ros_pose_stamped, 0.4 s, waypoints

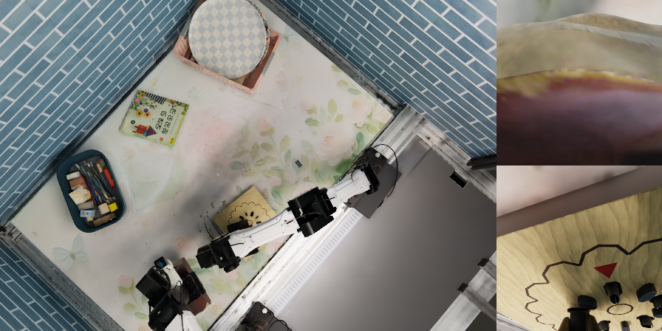R 178 50 44, -16 -26 -95, 84 -54 1, 12. L 238 292 99, -2 0 -100, -34 -94 0, 74. Camera 239 -26 1283, 6 -7 -100, -80 -60 0
right_pose: {position: {x: 0.1780, y: 0.0496, z: 0.0442}, orientation: {x: 0.867, y: 0.473, z: -0.136, w: 0.077}}
right_gripper: {position: 0.0115}
left_pose: {position: {x: 0.2378, y: 0.2921, z: 0.0991}, orientation: {x: -0.985, y: 0.171, z: 0.008, w: 0.001}}
left_gripper: {position: 0.0742}

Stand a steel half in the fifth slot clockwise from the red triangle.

right_pose: {position: {x: 0.1778, y: 0.0494, z: 0.0411}, orientation: {x: 0.866, y: 0.473, z: -0.140, w: 0.078}}
right_gripper: {position: 0.0087}
left_pose: {position: {x: 0.2376, y: 0.2921, z: 0.0990}, orientation: {x: -0.985, y: 0.171, z: 0.008, w: 0.002}}
left_gripper: {position: 0.0340}
